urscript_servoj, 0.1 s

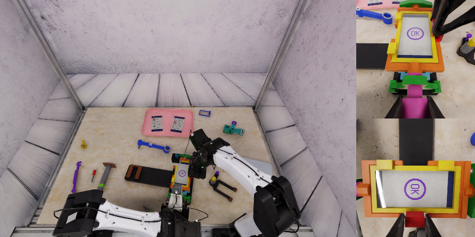R joints 30 83 61 -56 -17 -49, 233 -121 122, 6 35 -94, 98 -17 0, 23. L joints -91 108 70 -43 -52 -79, 122 -64 96, 79 -14 -60, -16 -99 1, 28. Camera -133 -67 892, 66 0 -75, 0 -100 0
servoj([0.5202, 1.4417, 1.0673, -0.9820, -0.2955, -0.8598]) # right
rq_move(189) # right
servoj([-1.5959, 1.8797, 1.2234, -0.7556, -0.9156, -1.3835]) # left
rq_move(176) # left

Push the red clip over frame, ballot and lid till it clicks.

servoj([0.5212, 1.4454, 1.0774, -0.9710, -0.3108, -0.8638]) # right
rq_move(203) # right
rq_move(190) # left
